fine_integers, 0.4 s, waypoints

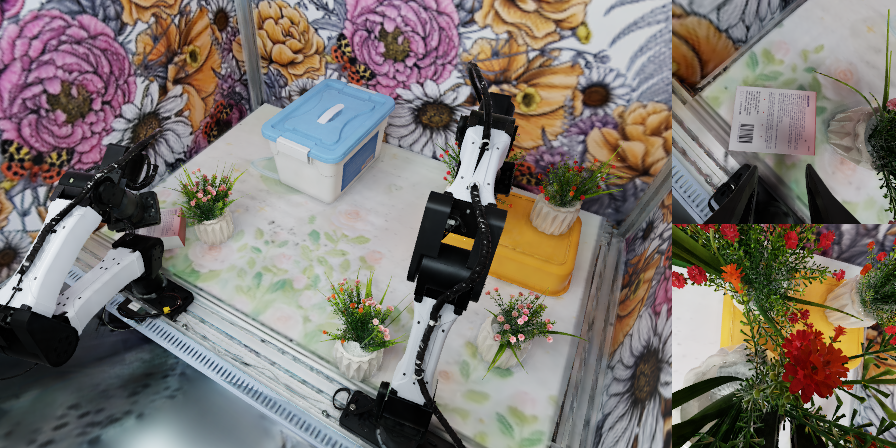R 454 -268 206, 47 -12 -88, 12 -97 19, 10. L 91 374 115, 41 37 -84, 71 -70 3, 45. Camera -265 -341 810, 59 35 -73, 51 -86 0
45369,-26831,20590,28881,2400,7068,959,9095,37377,11483,-26168,-11038,-8035,4479

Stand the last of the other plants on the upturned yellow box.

50082,-35570,19791,28571,-714,6612,0,9090,37369,11489,-26161,-11042,-8054,4454
